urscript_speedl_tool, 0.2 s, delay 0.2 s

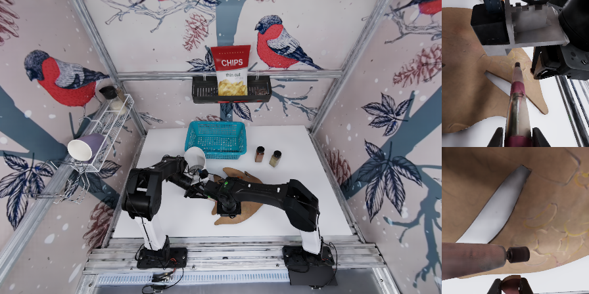R 35 836 285, 3 100 -2, 100 -3 -3, 14. L -73 788 360, 81 52 -28, -11 -33 -94, 24. Camera 891, 0 77 63, 100 0 0

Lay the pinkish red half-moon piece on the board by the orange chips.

speedl(in_tool([0.000, 0.002, 0.002, 0.00, 0.00, 0.00]), a=5) # right
rq_move(255) # right
speedl(in_tool([0.000, 0.000, 0.000, 0.00, 0.00, 0.00]), a=5) # left
rq_move(255) # left
